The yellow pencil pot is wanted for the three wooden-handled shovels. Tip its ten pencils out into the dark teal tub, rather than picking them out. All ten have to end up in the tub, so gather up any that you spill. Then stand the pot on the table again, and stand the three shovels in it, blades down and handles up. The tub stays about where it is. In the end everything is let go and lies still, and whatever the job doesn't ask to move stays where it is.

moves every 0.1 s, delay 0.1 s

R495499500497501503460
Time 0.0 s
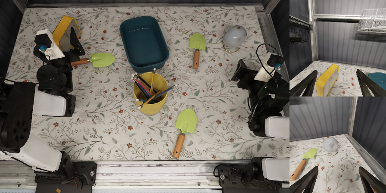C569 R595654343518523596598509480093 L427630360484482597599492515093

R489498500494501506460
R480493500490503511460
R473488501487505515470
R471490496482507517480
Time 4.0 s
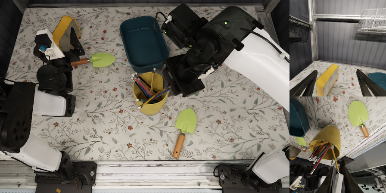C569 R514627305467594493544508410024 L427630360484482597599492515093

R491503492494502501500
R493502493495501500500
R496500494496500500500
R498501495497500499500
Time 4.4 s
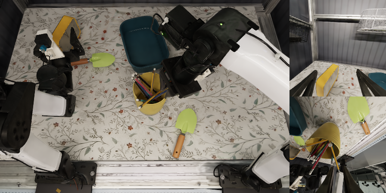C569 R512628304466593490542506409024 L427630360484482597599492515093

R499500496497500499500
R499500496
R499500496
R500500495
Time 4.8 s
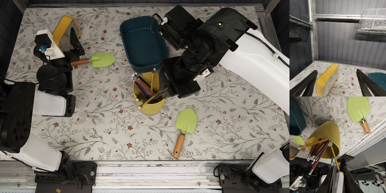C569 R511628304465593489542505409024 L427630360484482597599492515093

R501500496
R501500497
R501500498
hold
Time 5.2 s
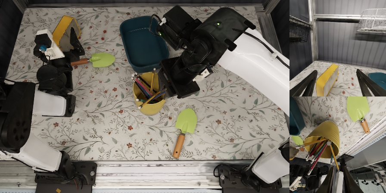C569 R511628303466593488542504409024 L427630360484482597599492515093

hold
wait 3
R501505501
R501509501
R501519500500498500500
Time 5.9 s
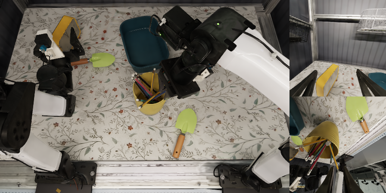C569 R511628303466593487542503409024 L427630360484482597599492515093

R500527500499497501500
R497528499500497502500
R493524501502497503500
R493515502503498504500
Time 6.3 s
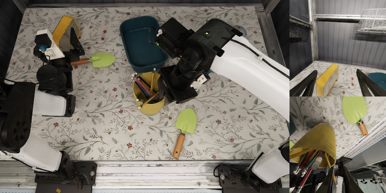C569 R512637301469594483543498410024 L427630360484482597599492515093

R492511501504498504500
R492510500503498503500
R493510499503499503500
R494508499502499502500
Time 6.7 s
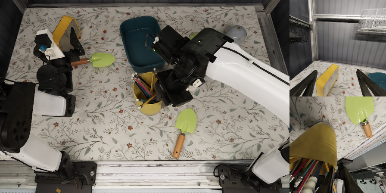C569 R509642301468593484545500410024 L427630360484482597599492515093

R496508500
R496507500
R497509499
R497510498
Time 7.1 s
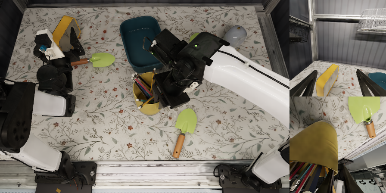C569 R508644301467593484545501411024 L427630360484482597599492515093

R497508499
R498506500
R500505500
R501505500
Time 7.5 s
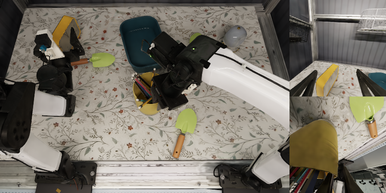C569 R507645300466593485545502411024 L427630360484482597599492515093

R501505499
R501503500
hold
hold
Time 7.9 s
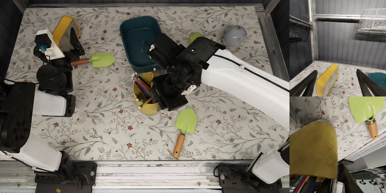C569 R507646300467593484545501411024 L427630360484482597599492515093

hold
hold
R501499500501500500494
R501499500501500500494
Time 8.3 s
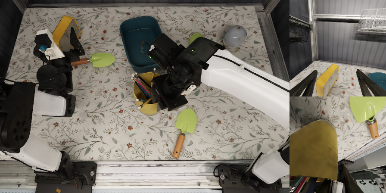C569 R507646300466593484545501411023 L427630360484482597599492515093

R501499500501500500489
R500498500501500501490
R500498500501500501492
R501498499500500500494
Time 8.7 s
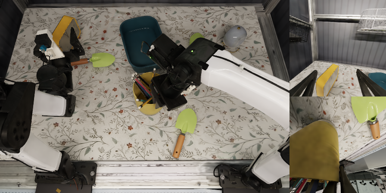C569 R506647301466593486545503411008 L427630360484482597599492515093

R502497498500500500495
R502497498500500500495
R502497498
R501497498
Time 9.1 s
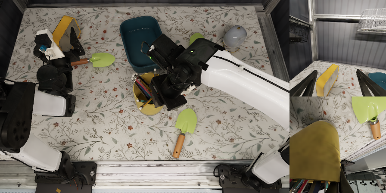C569 R506647301466593486545503411004 L427630360484482597599492515093

R501487499500500500504
R500477501
R501466507504495502500
R500459514509489504500
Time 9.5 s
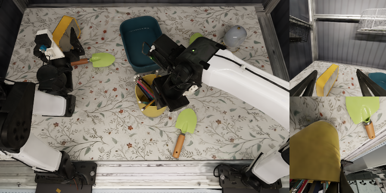C569 R509645299469594483545499411004 L427630360484482597599492515093

R499464521514483506500
R501474522516479505500
R504484524517478503500
R505487526518477502500
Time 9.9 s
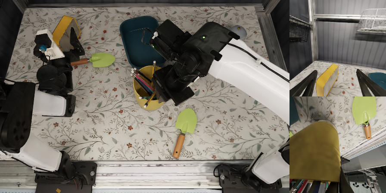C569 R509635301468594487557508418004 L427630360484482597599492515093

R503486530519476503500
R500485533520476503500
R499486535521476502500
R498489536521476501500
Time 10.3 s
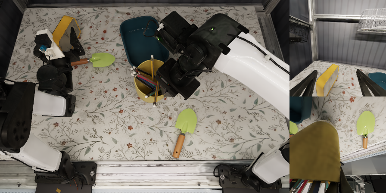C569 R512632306470595493573518434004 L427630360484482597599492515093

R497491538521476500500
R497491541521477499500
R496490543522477499500
R495488544523477499500
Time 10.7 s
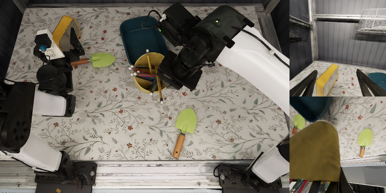C569 R514630312473596501586525455004 L427630360484482597599492515093

R494487545524478498500
R493487547525478497500
R492486549525479497500
R492485551526480496500
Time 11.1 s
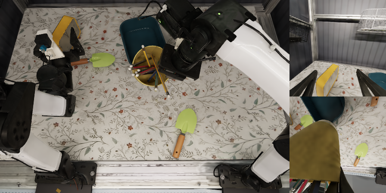C569 R515627318476597511594525479004 L427630360484482597599492515093

R490483554527481496500
R489481555528481496500
R488480556529482496500
R487479557530483496500
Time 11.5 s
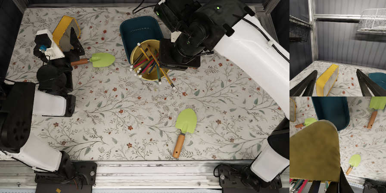C569 R515625326481596522598519502004 L427630360484482597599492515093

R487477558530484495500
R485474560531485495500
R484472560532486495500
R484470559533486495500
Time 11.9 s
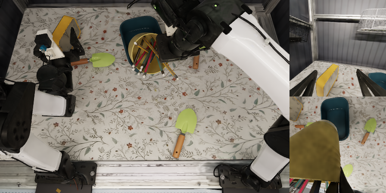C569 R515623335484592536597508522004 L427630360484482597599492515093

R484469558533487494500
R483468558533488494500
R484468556533490493500
R484469554533491492500
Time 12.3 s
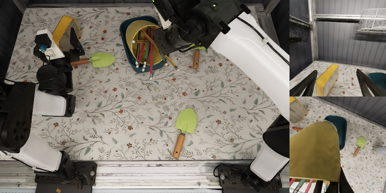C569 R514619344487585552592492537004 L427630360484482597599492515093

R485471551532492490500
R485473548531492489500
R484473545528492487500
R485474545527493486500
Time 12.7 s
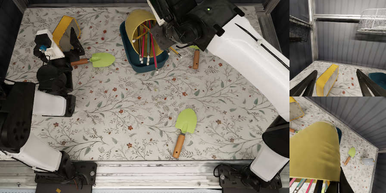C569 R514617351491575565584470545004 L427630360484482597599492515093

R485474544525493485500
R485473544523493484500
R484469545522493484500
R483465545522493484500
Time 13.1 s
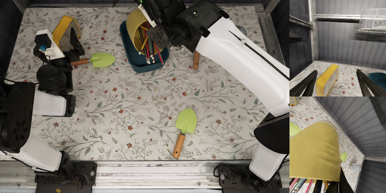C569 R512618358499570572568448551004 L427630360484482597599492515093

R482463544523493485500
R482464543522494485500
R481466542523494485500
R480466543523494485500
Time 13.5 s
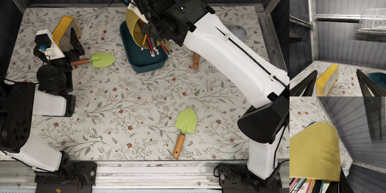C569 R509616365504563578548430553004 L427630360484482597599492515093

R481468540523495485500
R480466540523495486500
R481467538523495486500
R482467537523495486500
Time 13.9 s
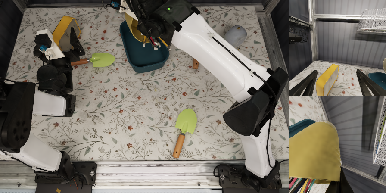C569 R505616373508554584525418551004 L427630360484482597599492515093

R484472534521496486500
R486474531520497487500
R489475527518498491500
R491475523517500496500
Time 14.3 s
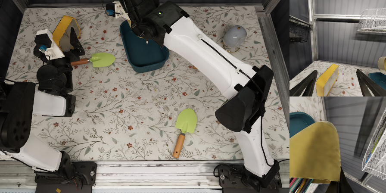C569 R501617378510547588501412547004 L427630360484482597599492515093

R493476521515501500500
R494481521514502502500
R494486521513503502500
R494488522512503502500
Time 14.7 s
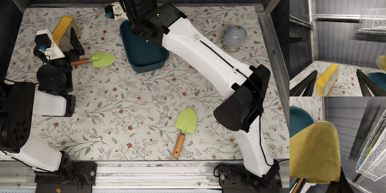C569 R500617380509544590491411544004 L427630360484482597599492515093

R496487521512504503500
R497481519513504505500
R499474518514505508500
R499470517514505509500
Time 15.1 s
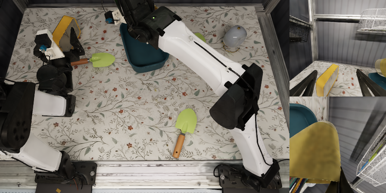C569 R499621381510545589485412546004 L427630360484482597599492515093

R500470516514505509500
R500471516514505509500
R500471516514506509500
R498472515513505509500
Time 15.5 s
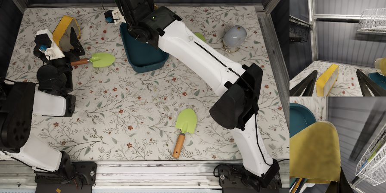C569 R499620382511543590485412544004 L427630360484482597599492515093

R497476512511504509500
R497484509509502507500
R498490506506501506500
R498495505504500504500
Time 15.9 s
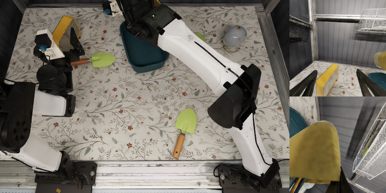C569 R498614384512536593491408537004 L427630360484482597599492515093

R498499503502500503500
R499502501
R500504501
R500504500
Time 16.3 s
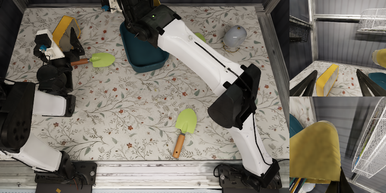C569 R498613385511533594494406534004 L427630360484482597599492515093

hold
hold
hold
hold
